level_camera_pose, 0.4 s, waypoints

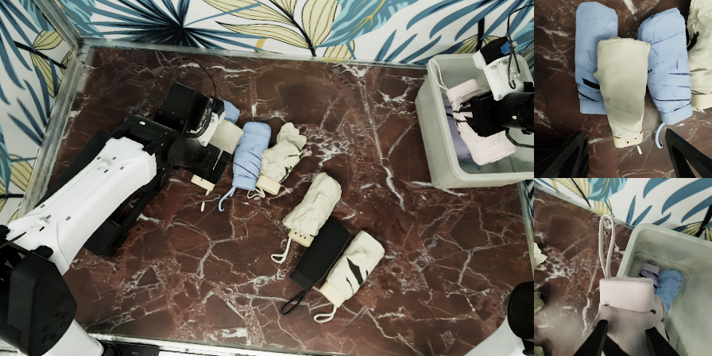R 385 569 339, -19 81 55, 93 -2 36, 31. L -132 681 281, 15 95 28, 88 0 -47, 93. Camera 764, 0 95 32, 100 0 0
R596642335481581555593498536031 L467670320515595528588500453093

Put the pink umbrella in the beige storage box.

R610636343495575566599493514000 L467670320515595528588500453094
